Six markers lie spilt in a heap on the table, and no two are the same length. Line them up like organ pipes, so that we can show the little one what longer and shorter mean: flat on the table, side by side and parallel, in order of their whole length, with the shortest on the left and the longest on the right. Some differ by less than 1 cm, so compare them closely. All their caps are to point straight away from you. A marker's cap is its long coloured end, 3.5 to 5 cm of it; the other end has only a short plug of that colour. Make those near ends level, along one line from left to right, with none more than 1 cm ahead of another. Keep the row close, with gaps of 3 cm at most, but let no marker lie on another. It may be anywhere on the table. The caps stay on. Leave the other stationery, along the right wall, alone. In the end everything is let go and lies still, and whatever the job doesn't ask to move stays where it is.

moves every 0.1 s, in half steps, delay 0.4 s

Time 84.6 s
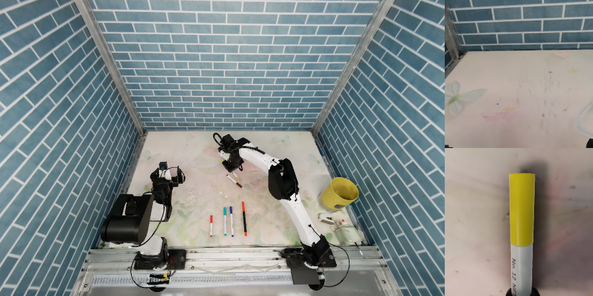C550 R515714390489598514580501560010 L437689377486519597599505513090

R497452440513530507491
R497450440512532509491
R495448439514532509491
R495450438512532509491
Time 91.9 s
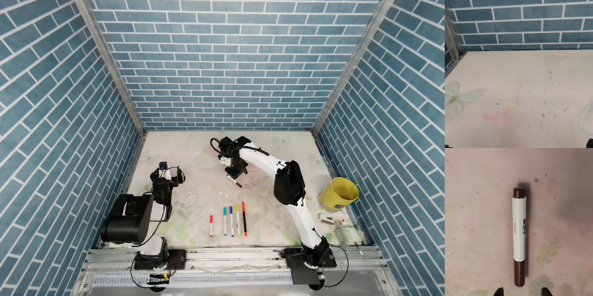C550 R521703372502600502569497572026 L437689377486519597599505513090

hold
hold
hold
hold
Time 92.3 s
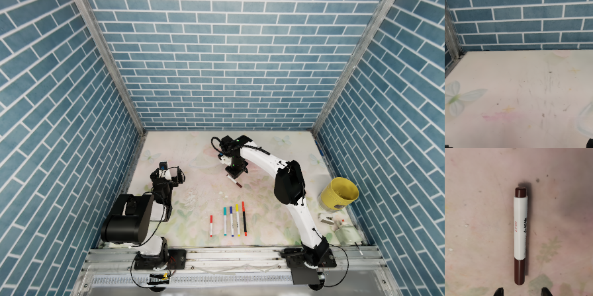C550 R521702373500600501569499573026 L437689377486519597599505513090

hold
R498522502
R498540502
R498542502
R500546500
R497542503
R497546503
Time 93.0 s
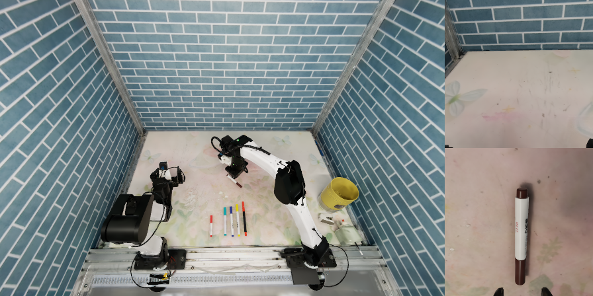C550 R521703373500600501568499573026 L437689377486519597599505513090

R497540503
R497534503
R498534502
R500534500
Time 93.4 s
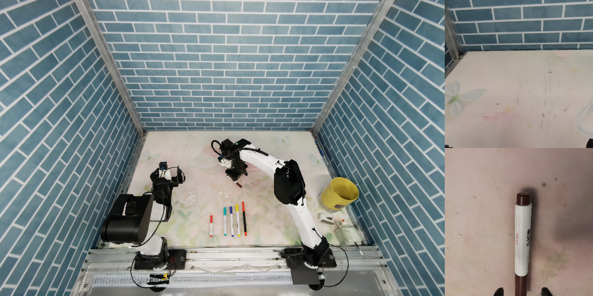C550 R521709372500600501568499573026 L437689377486519597599505513090

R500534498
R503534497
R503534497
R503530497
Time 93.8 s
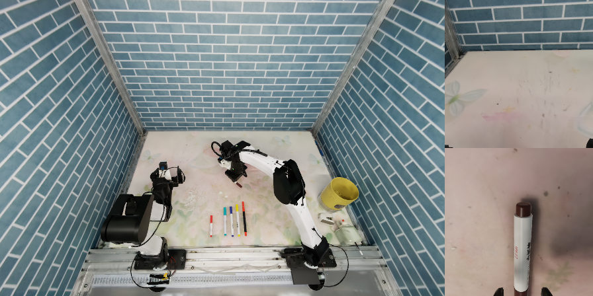C550 R520711373499600502568499573026 L437689377486519597599505513090

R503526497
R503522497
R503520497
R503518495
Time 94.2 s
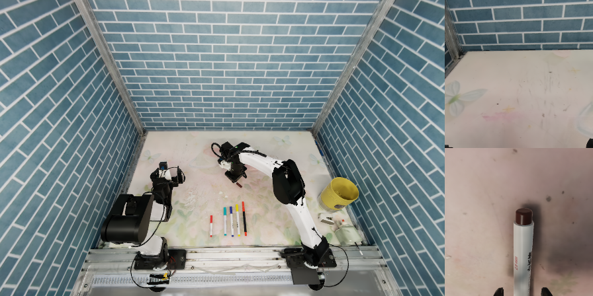C550 R520713373499600502568499573026 L437689377486519597599505513090

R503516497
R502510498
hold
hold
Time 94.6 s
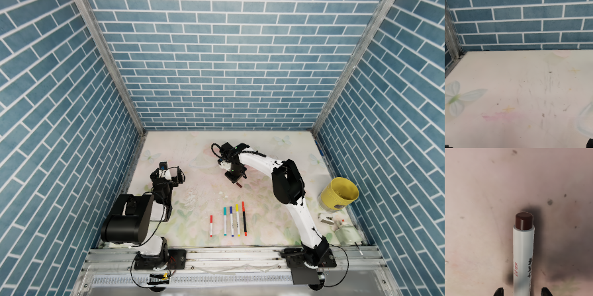C550 R520715373499600502568499573026 L437689377486519597599505513090

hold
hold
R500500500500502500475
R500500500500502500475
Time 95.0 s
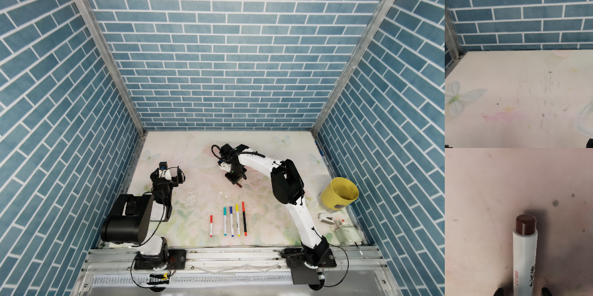C550 R521716373500600501568499573026 L437689377486519597599505513090

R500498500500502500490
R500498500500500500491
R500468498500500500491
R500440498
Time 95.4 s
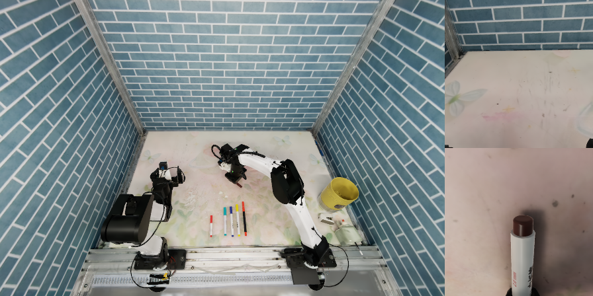C550 R521716373500600501568499573010 L437689377486519597599505513090

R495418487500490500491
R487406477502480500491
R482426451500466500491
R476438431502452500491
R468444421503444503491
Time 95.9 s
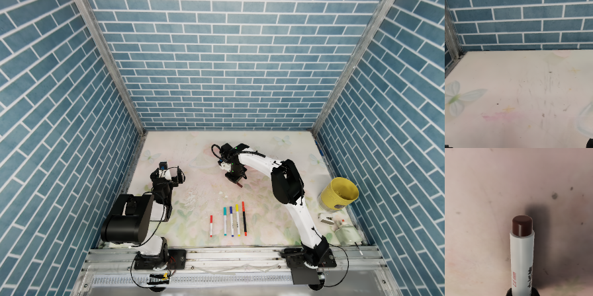C550 R520713373500600501568499573010 L437689377486519597599505513090

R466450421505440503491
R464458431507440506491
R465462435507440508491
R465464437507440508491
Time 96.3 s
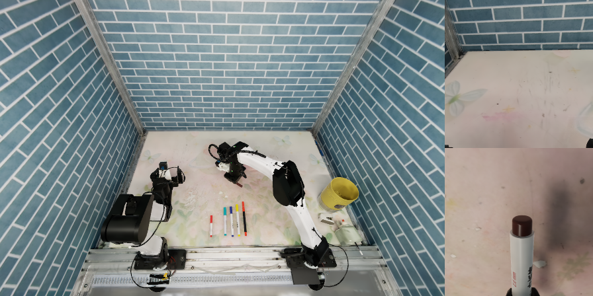C550 R519709366502600498558500582010 L437689377486519597599505513090

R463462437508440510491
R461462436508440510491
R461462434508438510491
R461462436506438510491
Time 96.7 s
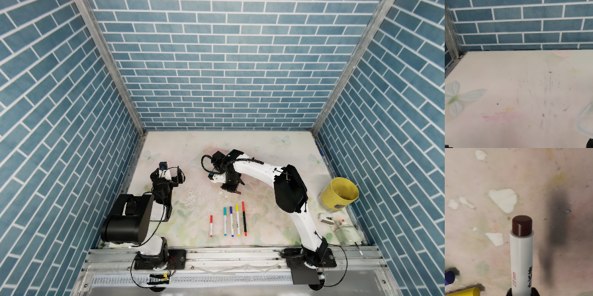C550 R515708354504600497533501594010 L437689377486519597599505513090

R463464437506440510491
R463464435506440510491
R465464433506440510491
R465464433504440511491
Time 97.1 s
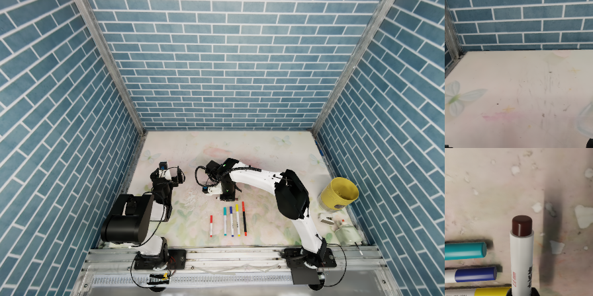C550 R510707343504600498505502600010 L437689377486519597599505513090

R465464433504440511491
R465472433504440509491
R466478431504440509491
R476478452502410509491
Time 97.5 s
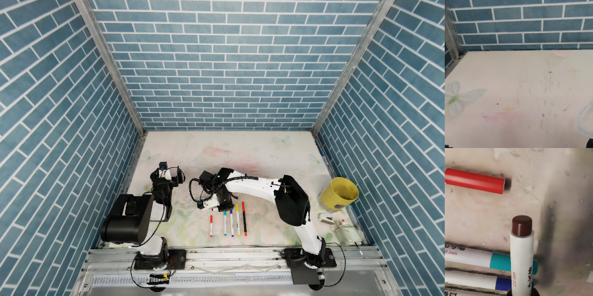C550 R505707331504600499473502596010 L437689377486519597599505513090

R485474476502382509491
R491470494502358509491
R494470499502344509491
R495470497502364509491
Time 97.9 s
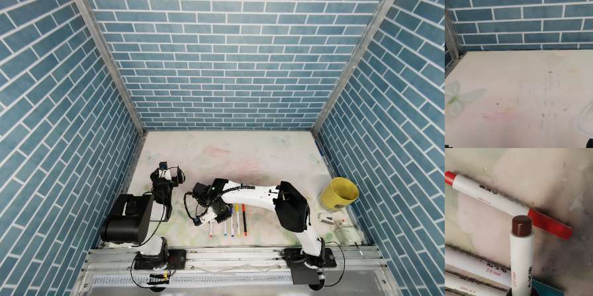C550 R501708321504600499449502586010 L437689377486519597599505513090

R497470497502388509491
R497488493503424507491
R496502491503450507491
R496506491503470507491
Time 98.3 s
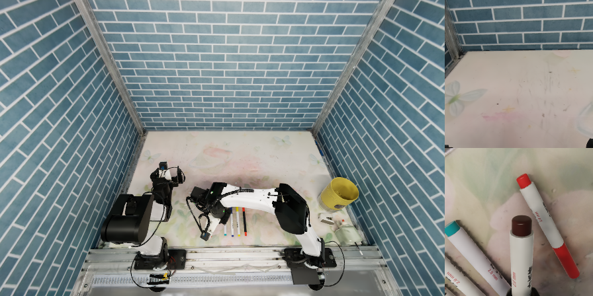C550 R500708320503600500408503540010 L437689377486519597599505513090

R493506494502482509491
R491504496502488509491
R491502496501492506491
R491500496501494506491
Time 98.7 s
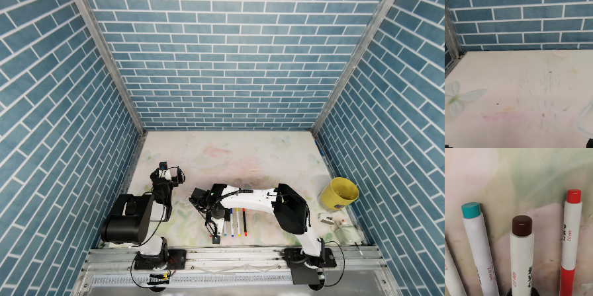C550 R500711319503600500400503505010 L437689377486519597599505513090

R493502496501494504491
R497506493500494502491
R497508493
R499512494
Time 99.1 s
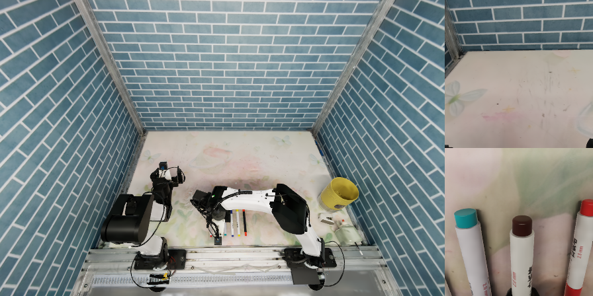C550 R500714320500600501400500501010 L437689377486519597599505513090

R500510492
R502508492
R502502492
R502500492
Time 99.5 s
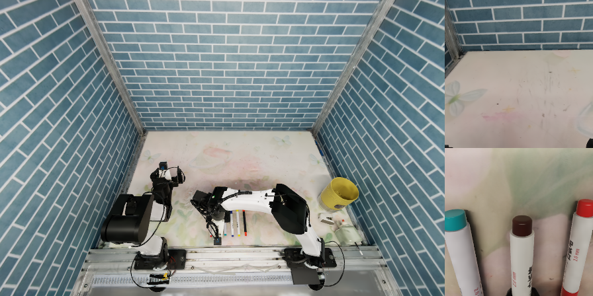C550 R499716320499600501400499501010 L437689377486519597599505513090

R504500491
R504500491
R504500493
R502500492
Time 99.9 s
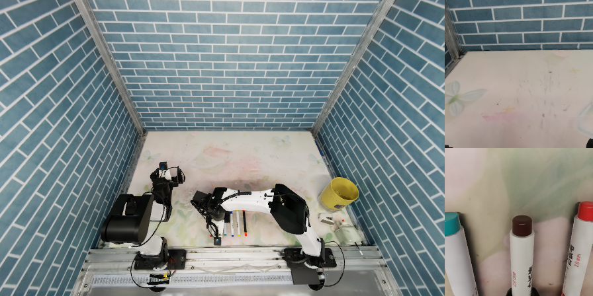C550 R499716320499600501400499500010 L437689377486519597599505513090

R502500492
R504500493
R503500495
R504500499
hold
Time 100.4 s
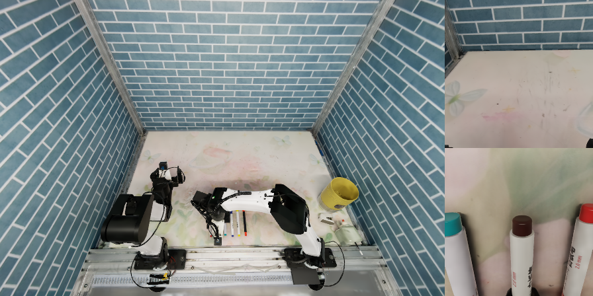C550 R499716320499600501400499499010 L437689377486519597599505513090

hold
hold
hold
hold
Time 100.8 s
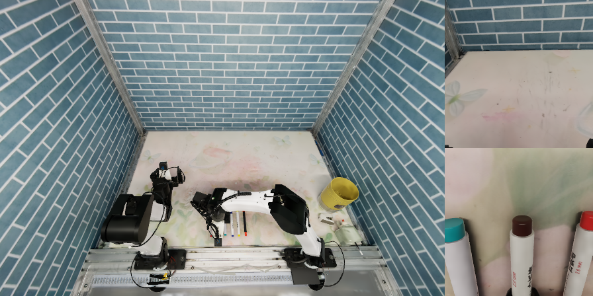C550 R499717319500600500400500498010 L437689377486519597599505513090

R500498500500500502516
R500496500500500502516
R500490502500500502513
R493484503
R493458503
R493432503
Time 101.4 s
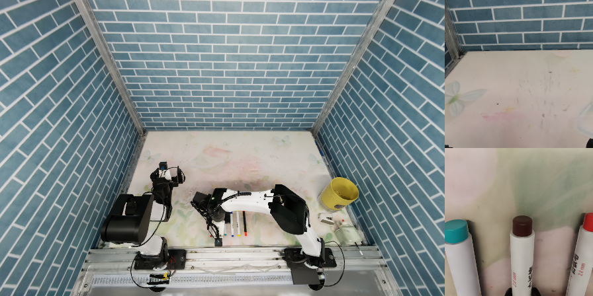C550 R500717319500600500400500498018 L437689377486519597599505513090

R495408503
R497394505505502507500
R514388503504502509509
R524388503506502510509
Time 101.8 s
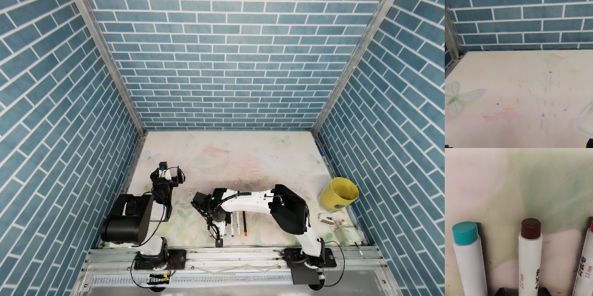C550 R501716318502600499400502498024 L437689377486519597599505513090

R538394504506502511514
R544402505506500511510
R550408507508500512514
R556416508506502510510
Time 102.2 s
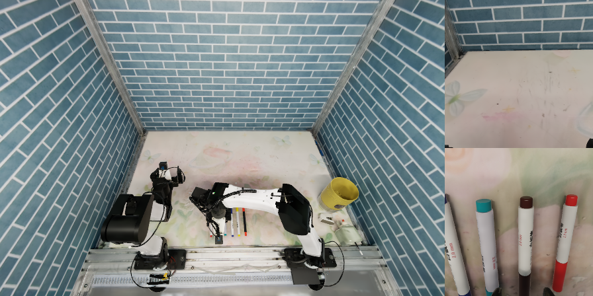C550 R501705318501600499400501498030 L437689377486519597599505513090

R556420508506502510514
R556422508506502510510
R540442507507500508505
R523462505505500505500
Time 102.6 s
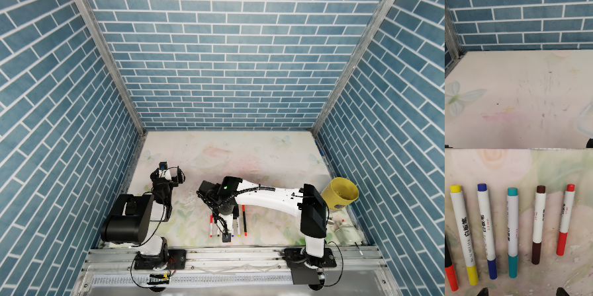C550 R507692317496600501400496497048 L437689377486519597599505513090

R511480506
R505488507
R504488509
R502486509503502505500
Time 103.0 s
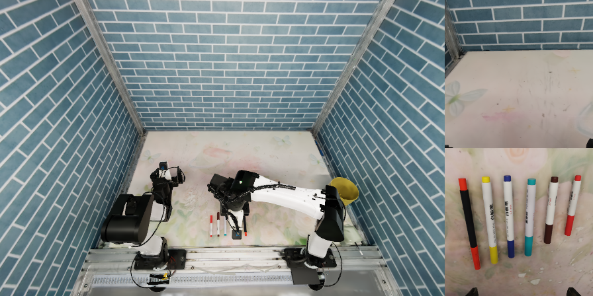C550 R514682317493600503400493497060 L437689377486519597599505513090

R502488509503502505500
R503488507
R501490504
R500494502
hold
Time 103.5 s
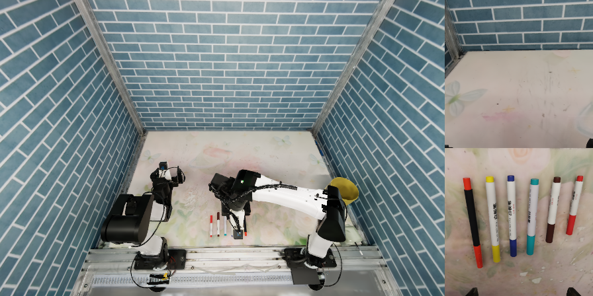C550 R515682318493600503400493497060 L437689377486519597599505513090

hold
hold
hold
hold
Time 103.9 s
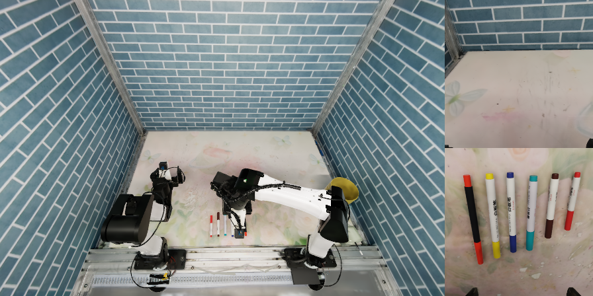C550 R515680318491600503400491498060 L437689377486519597599505513090

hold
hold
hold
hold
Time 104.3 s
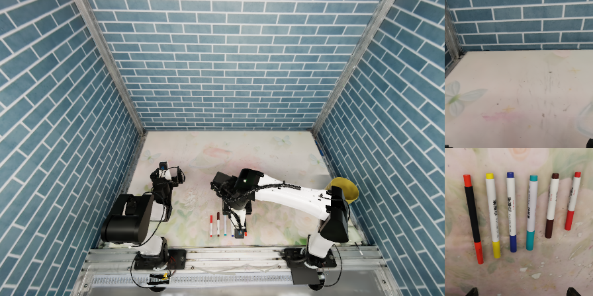C550 R515680318491600504400491498060 L437689377486519597599505513090

hold
hold
hold
hold
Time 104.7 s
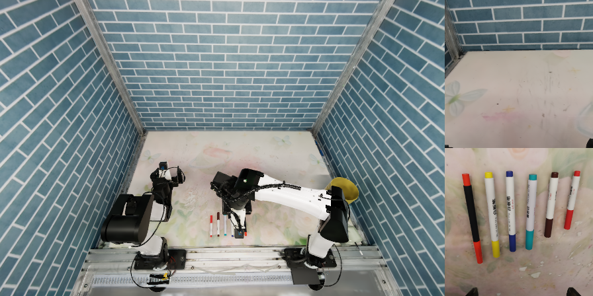C550 R515680318491600504400491498060 L437689377486519597599505513090

hold
hold
hold
hold
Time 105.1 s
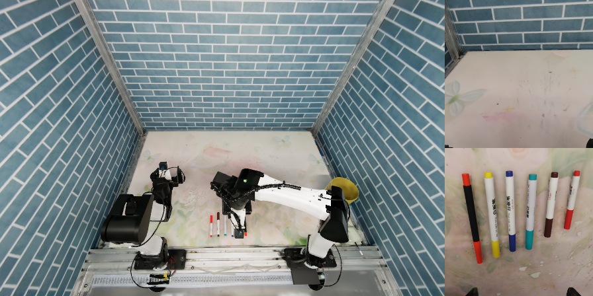C550 R515680318491600504400491498060 L437689377486519597599505513090

done
